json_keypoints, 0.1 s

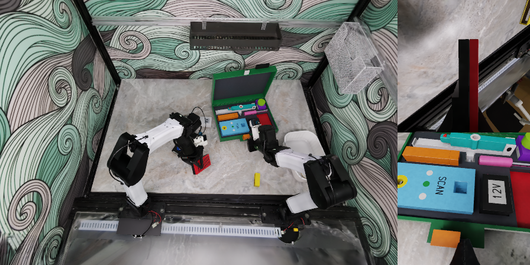R 349 -185 54, 71 20 -68, 29 -96 3, 0. L 172 65 106, -43 -42 -80, -25 -79 55, 18. Camera -159 45 956, 50 3 -86, 3 -100 -1
{"right": {"points": [264.1, -209.3, 135.0, 346.2, -175.7, 53.4, 352.1, -194.8, 53.9]}, "left": {"points": [223.8, 115.6, 201.5, 167.3, 50.2, 116.2, 176.6, 80.1, 95.4]}}

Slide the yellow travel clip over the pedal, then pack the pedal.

{"right": {"points": [267.6, -204.8, 133.8, 350.0, -169.4, 53.5, 355.8, -188.5, 53.5]}, "left": {"points": [223.7, 115.8, 201.4, 169.5, 57.2, 111.3, 174.4, 73.1, 100.2]}}
